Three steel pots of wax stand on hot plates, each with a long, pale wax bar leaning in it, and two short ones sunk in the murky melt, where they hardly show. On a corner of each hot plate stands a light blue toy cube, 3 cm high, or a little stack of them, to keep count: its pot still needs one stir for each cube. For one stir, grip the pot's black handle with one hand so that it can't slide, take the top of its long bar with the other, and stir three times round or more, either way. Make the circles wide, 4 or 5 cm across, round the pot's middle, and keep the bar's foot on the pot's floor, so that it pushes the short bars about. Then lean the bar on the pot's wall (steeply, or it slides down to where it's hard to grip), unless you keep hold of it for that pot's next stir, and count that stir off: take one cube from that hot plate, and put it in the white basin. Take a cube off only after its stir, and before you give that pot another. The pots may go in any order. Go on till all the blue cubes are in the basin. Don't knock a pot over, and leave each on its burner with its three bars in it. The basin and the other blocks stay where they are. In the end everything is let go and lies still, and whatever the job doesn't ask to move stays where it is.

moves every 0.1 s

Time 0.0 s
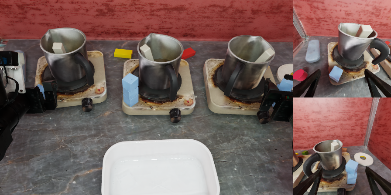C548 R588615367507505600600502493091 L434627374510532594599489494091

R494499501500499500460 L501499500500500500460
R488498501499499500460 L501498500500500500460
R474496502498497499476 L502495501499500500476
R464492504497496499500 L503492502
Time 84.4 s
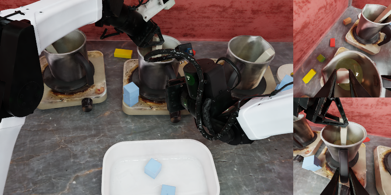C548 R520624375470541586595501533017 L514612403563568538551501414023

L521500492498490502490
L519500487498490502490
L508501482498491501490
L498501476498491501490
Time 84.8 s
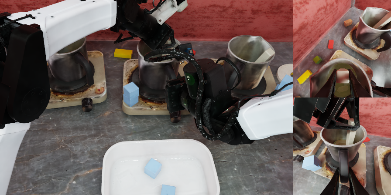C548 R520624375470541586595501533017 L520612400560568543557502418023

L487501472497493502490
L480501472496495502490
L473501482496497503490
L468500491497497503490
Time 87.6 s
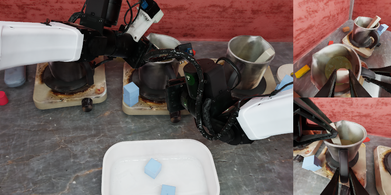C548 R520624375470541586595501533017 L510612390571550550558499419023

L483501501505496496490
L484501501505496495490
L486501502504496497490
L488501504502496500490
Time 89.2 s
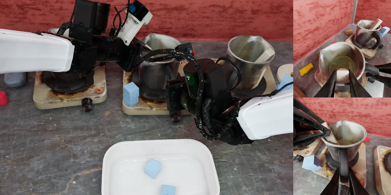C548 R520624375470541586595501533017 L506612391571544555561500421023

L501501498
L501501498
L501501498
L501501498
L501501498
L501501499
L501501499
L501501499
hold
L501501499500500500534
L501501499500500500534
L501500500500500500528
L502497500
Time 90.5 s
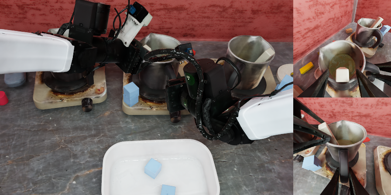C548 R520624375470541586595501533017 L505613390570546555562500421055

L502497501
L502497501
L502497501
L501491500
L500486499
L497476497
L495467495500501500500
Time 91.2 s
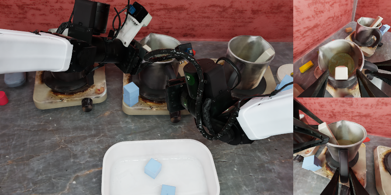C548 R520624375470541586595501533017 L505613389570548553562498421055

L491466492500500502500
L487466490501500502500
L481478483499500506500
L476491478497500509500
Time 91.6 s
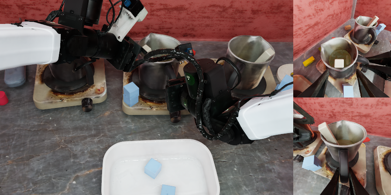C548 R520624375470541586595501533017 L500608384567554551562498422055

L481498483497500508500
L480511480495500510500
L480519480493500512500
L479520479493500512500
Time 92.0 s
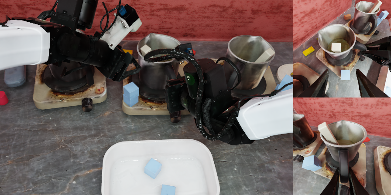C548 R520624375470541586595501533017 L495613376560565546562498422055

L482517483495500511500
L486513488497500508500
L489511492499500507500
L492508494500501505500
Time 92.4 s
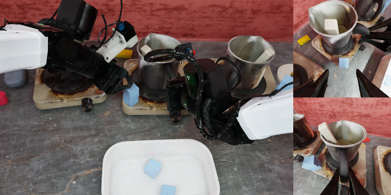C548 R520624375470541586595501533017 L490620371553574541563498422055

L495502498501501503500
L499500501
L502499504
L503501505503500500500
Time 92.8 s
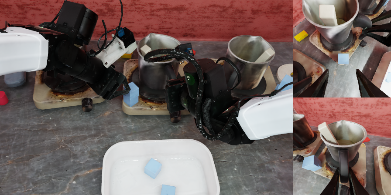C548 R520624375470541586595501533017 L489623370551577539563498422055

L504502506
L505503507503500500500
L505505508
L506503508
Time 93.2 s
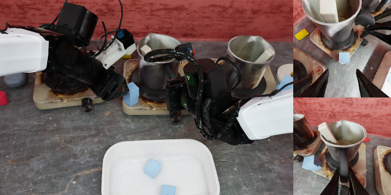C548 R520624375470541586595501533017 L488623370549577539563499423055

L506503507
L506502507
L507502507
L507501507
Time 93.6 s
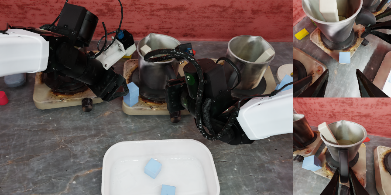C548 R520624375470541586595501533017 L488624370549577540563499423055

L507501507
L506500506
L504499504
L502498502
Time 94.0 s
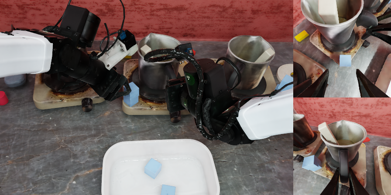C548 R520624375470541586595501533017 L489625371550577541563500422055

L502498501
hold
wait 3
L504507500499501500500
L508512501
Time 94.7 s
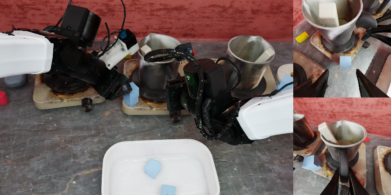C548 R520624375470541586595501533017 L490625372550576541563501422055

L509514501
L509513502
L507510503500501500500
L505509504
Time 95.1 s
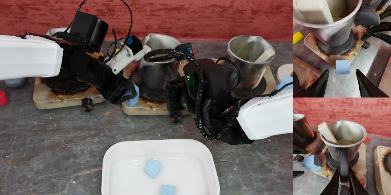C548 R520624375470541586595501533017 L493629372551577539561500421055

L504509503
L504507504
L505507504
L505508504
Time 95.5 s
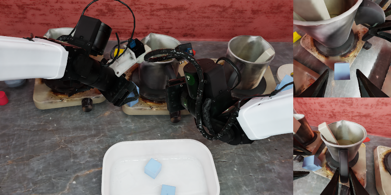C548 R520624375470541586595501533017 L494632373551576539560500420055

L503507503
L501504503
L500501502
L499501502
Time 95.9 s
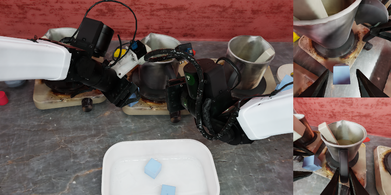C548 R520624375470541586595501533017 L495633373552576539560500420055

L499502501
L499502501
L499502501
L499502500
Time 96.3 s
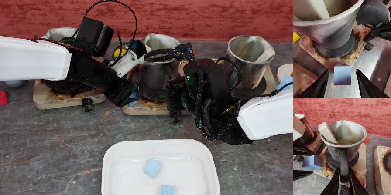C548 R520624375470541586595501533017 L495633374551576540561500421055

hold
hold
hold
L500501499500501500460
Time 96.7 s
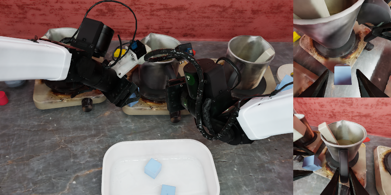C548 R520624375470541586595501533017 L495633374551576540561500421046

L500501499500501500460
L500500500500501500477
L500500500500501500486
L500500500500501500486
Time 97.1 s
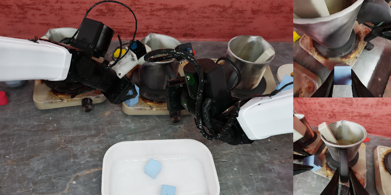C548 R520624375470541586595501533017 L495633374551576540561500421029

L500500500500500500486
L500494500
L500488499
L500480498500501500490
L500471496500502500490
L501466484500506500490
L502462473502509500490
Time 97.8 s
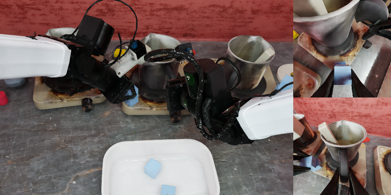C548 R520624375470541586595501533017 L494631371550579536560499420029

L504463461503514499490
L505469453503517499490
L503482450501518500490
L503491449500519501490
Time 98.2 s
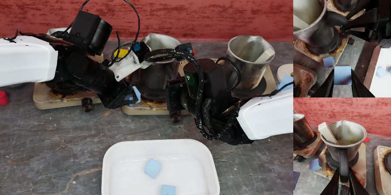C548 R520624375470541586595501533017 L496624359555578531547501412029

L504493449500520502490
L504492454500519501490
L505491454500520501490
L504493453500521502490
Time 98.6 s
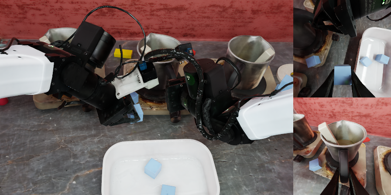C548 R520624375470541586595501533017 L499625346557580519530502405029

L503494458500518502490
L504497455499519503490
L505499454499519503490
L505499457499518503490
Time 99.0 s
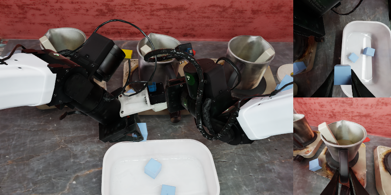C548 R520624375470541586595501533017 L502627334556582508511502401029

L506501456499517503490
L507502457499517504490
L507504457499516504490
L507509459500515504490
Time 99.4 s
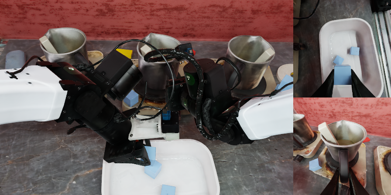C548 R520624375470541586595501533017 L506630321553585496493500400029

L506516462500513504490
L504521475501509503490
L503523488501506501490
L502524499
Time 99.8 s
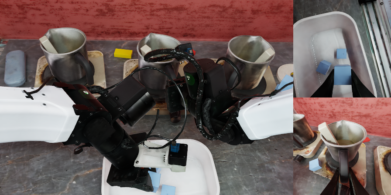C548 R520624375470541586595501533017 L508638312549587489482498402029

L501521502
L502516503503500498490
L503508504503500498490
L503506504503500498490
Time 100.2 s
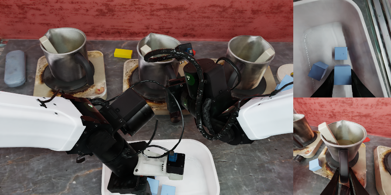C548 R520624375470541586595501533017 L508644312549587490482498402029

L503505504
L501507503
L500508502
L499507502
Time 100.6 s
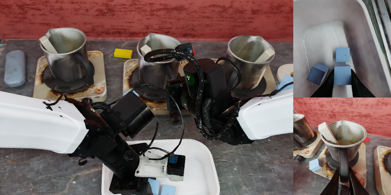C548 R520624375470541586595501533017 L508647312550586490482499402029

L499507502
L499505502
L500502501
hold
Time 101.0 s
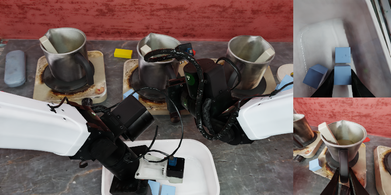C548 R520624375470541586595501533017 L508648312550586491482500402029

hold
L498499501
L498499501
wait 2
L499499500500500500514
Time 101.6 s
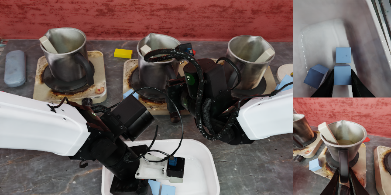C548 R520624375470541586595501533017 L508648313550586491482500402030

L499499499500500500513
L499499499500500500510
hold
hold
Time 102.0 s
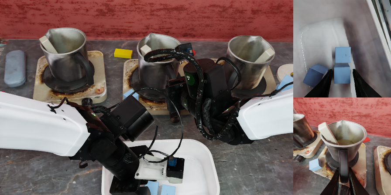C548 R520624375470541586595501533017 L508649312550586491482500402041

hold
L500492500
L500486500
L500471500
L502458501
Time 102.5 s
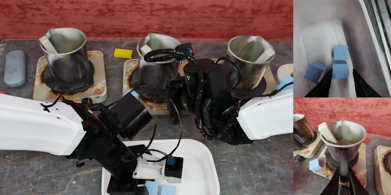C548 R520624375470541586595501533017 L507645312549587491482499402041

L504449503
L503448503
L496456508499497499500
L491463513498495499500
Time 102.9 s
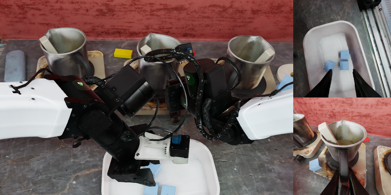C548 R520624375470541586595501533017 L508630314552585494483503401041

L489469523498492496500
L491470531499490493500
L494470534500490490500
L496470537501489488500
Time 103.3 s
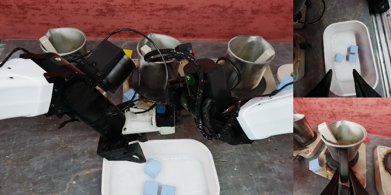C548 R520624375470541586595501533017 L503623324555583500496503400041

L499470539501489486500
L501471538502489485500
L504470541503488484500
L506469544504487483500
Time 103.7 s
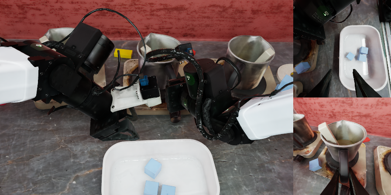C548 R520624375470541586595501533017 L499619335562578509510504401041

L507470541504488484500
L507470544505487484500
L507472547504486484500
L507474545504486485500
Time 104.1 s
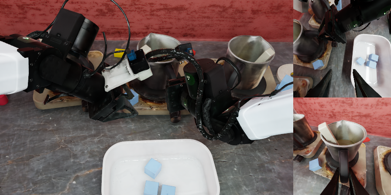C548 R520624375470541586595501533017 L497614347568570522525505403041

L507476549504485486500
L507476550504485486500
L506476552504485486500
L506476555504485487500
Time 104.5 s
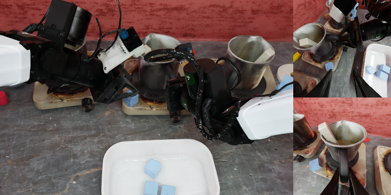C548 R520624375470541586595501533017 L497611359570563533540504408041

L506476556504485487500
L506476556504485488500
L505479546504488490500
L506483541504490492500
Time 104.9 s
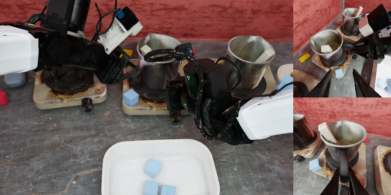C548 R520624375470541586595501533017 L497607371570557542551501414041

L507485538504491493500
L508487537504492494500
L506489534504492494500
L505489531504493494500
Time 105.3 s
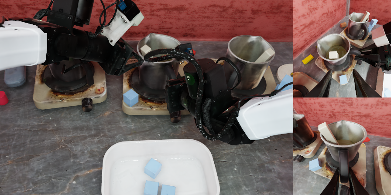C548 R520624375470541586595501533017 L498607378569555547556499417041

L504489525504495495500
L505489523505496496500
L506490521505496496500
L507492521504496496500
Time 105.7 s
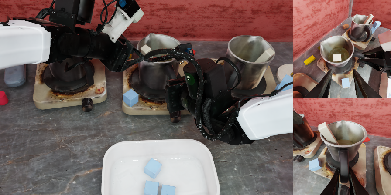C548 R520624375470541586595501533017 L499606381569554549559499419041

L509494521504497496500
L510494521504497496500
L508492518504497497500
L506491516504498497500
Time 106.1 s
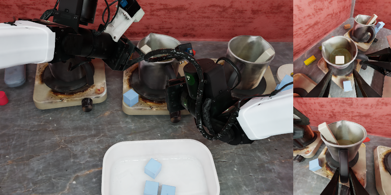C548 R520624375470541586595501533017 L499608384568553550560499420041

L506489514504498497500
L506490513504499497500
L506491512504499497500
L506492512504499497500
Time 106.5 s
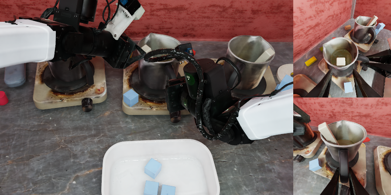C548 R520624375470541586595501533017 L500607385568552552561499421041

L505493510503499498500
L503495506
L502497503
hold
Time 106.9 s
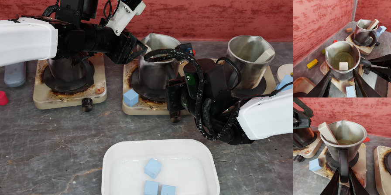C548 R520624375470541586595501533017 L500605387568550553561500421041

hold
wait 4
L506504503501500500507
L510507506502499501507
L511508506
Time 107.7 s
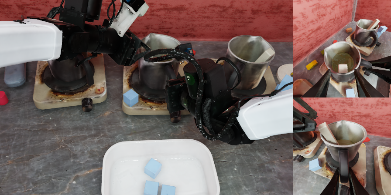C548 R520624375470541586595501533017 L503607388568550553561501421048

L509508506502499501500
L505505507503499501500
L504504508504499500500
L503502506503499500500
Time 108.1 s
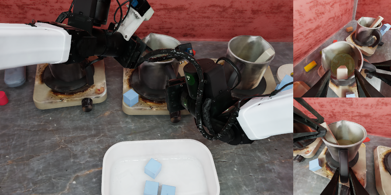C548 R520624375470541586595501533017 L504609389567550554562502421048

L503504504
L502505503
L502507503502500500500
L501509502
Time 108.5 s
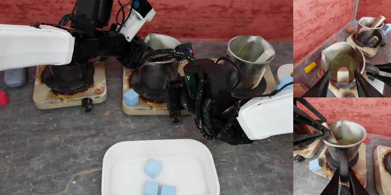C548 R520624375470541586595501533017 L506611391567549556562504422048

L500508500
L500507499
L499507498
L499508497
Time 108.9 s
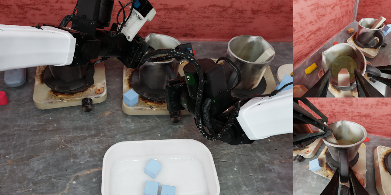C548 R520624375470541586595501533017 L506610391567548556562505422048

L498508497
L498509497
L498509497
L498508497
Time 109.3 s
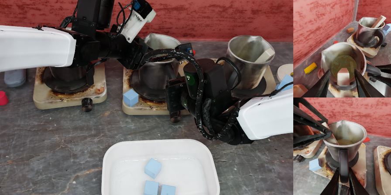C548 R520624375470541586595501533017 L506612391567548556562504422048

L499505498
L499502499
hold
hold
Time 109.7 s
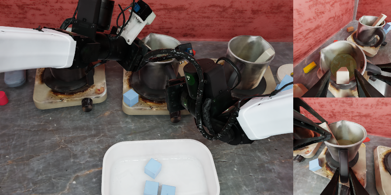C548 R520624375470541586595501533017 L506612391567549556562504422048

L500500500501500501460
L500500500501500501460
L500500500501500501472
L499500500500500500478
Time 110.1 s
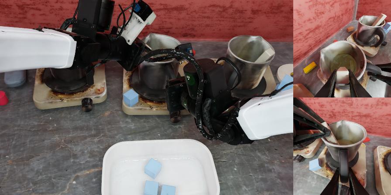C548 R520624375470541586595501533017 L506612391567549556562505422023

L499500500500500500478
L499500500500500500478
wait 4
L502500500498501502490
L505500499496502504490
L511500499492504508490
L517499499489505512490
